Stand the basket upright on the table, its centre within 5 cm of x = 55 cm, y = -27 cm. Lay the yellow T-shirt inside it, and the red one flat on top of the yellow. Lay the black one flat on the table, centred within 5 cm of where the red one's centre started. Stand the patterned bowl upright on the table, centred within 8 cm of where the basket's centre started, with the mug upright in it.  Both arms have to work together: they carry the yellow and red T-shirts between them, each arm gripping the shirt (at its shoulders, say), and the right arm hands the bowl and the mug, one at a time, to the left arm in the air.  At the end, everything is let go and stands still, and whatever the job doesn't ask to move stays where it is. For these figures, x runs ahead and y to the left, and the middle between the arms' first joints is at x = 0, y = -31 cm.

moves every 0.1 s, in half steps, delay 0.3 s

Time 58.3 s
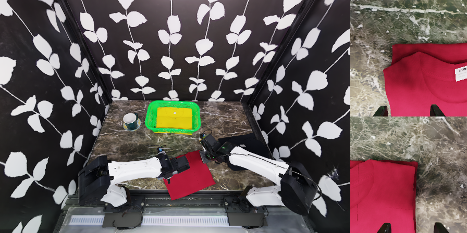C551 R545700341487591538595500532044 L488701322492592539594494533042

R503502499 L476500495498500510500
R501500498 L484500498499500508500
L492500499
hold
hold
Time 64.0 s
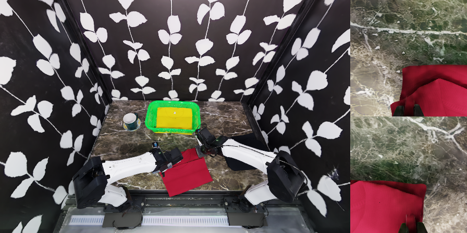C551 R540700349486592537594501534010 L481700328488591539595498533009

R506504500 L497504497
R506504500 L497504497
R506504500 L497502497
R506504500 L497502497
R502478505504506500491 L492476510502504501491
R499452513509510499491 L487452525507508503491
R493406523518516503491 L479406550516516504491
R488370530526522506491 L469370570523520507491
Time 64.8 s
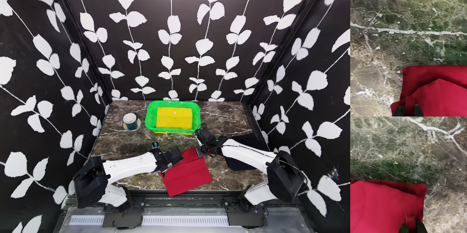C551 R540699350486592537594501533010 L481700329488591539595499533009

R487346531531526508491 L464346582529526508491
R489338532530528510491 L463338589532532511491
R489350537528528510491 L468346599534534512491
R491360544528530510491 L471350611537536511491
R490376561530532506491 L476360631540536508491
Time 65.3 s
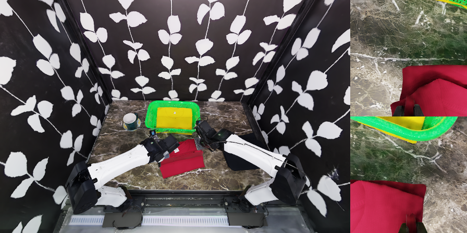C551 R537678356489585552597498524010 L476678341489586550597497526009

R491394574529534503491 L479366645541538506491
R496406587528536501491 L489374658542538504491
R501406593530536500491 L496378667542540502491
R508420612530532501491 L504394675544534499491
R516436630529528503491 L510404680543530496491
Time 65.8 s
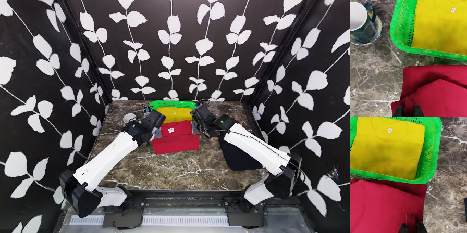C551 R531653368493574567599499511010 L468656362493577564599500510009

R523458650524520504491 L519424685541524495491
R521468664524514504491 L519436690539520494491
R515484653522510505491 L514456670536514496491
R507494639520506510491 L507468652534512497491
R501524593510504513491 L500500604525508497491
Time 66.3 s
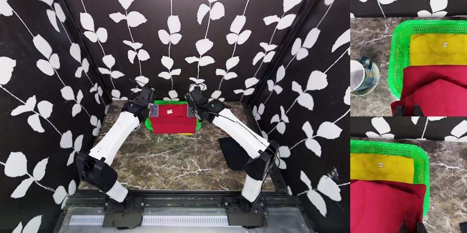C551 R531648391504568574600495499010 L468650392500571570600501499009

R497548559504502517491 L497524570517508496491
R496572537500502515491 L496550546512508498491
R496592531498504514491 L496572542509506499491
R499590549502504512491 L497578564513506505491
R501584572507506509491 L496572587518506508491
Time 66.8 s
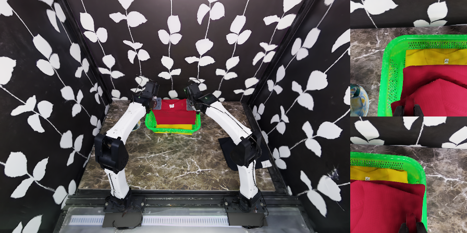C551 R532662404508571570600490498010 L469662405502574568600501497009

R502580600511506505491 L496556615525506513491
R500582615512504498491 L496552626526506515491
R499578618511502494491 L494552630526506521491
R502558620516502493491 L493534631530506521491
R503538603521502496491 L496516620533508520491
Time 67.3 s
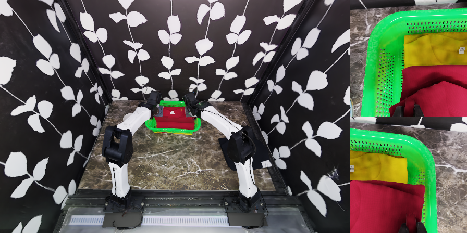C551 R532684411512576564599485498010 L470687412498579562600506496009

R501546581517500496491 L493534596527508520491
R500558558510500496491 L493544570519508517491
R499562545507498494491 L492544557517508516491
R502546538508498497491 L493526549517510511491
R503524534511500500491 L495506548520510510491
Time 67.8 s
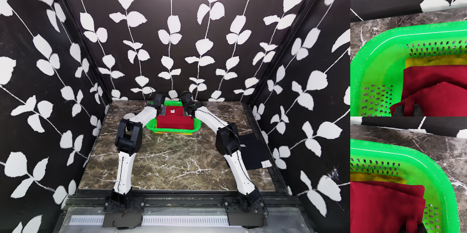C551 R533698426519572567597478497010 L470699428490574567599517497009

R504504532513500501491 L494484545522510509492
R503500529510500502491 L495482543520510508492
R505502526510500502519 L496482542518510508520
R505502526508500501519 L497482540518510508520
R505500526509500504516 L497482540519508506515
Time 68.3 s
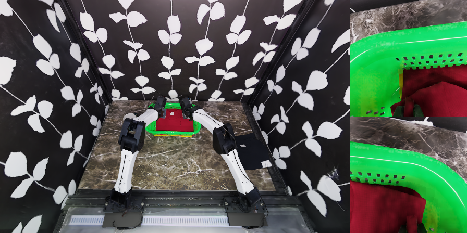C551 R533704427520572567597475498010 L470706429488575565598519497009

R485504520507494509500 L513476542520512498500
R472506515504492510500 L524472542522512494500
R472508510504492510500 L527472539523512492500
R474508506502492510500 L525472539522510489500
R477500503501494509500 L525472534520508489500
